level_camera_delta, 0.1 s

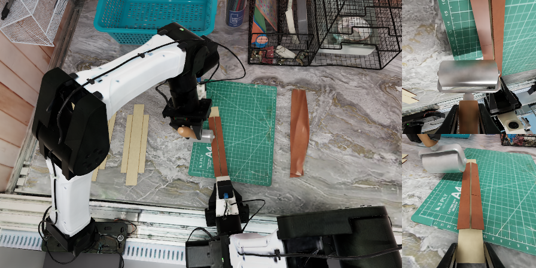R 30 708 125, -8 43 90, 100 -2 10, 29. L -42 629 242, 10 90 -42, 97 -19 -18, 23. Camera 721, -3 93 36, 100 4 0

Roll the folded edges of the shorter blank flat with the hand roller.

R500500500500500500471 L536486454477473520477
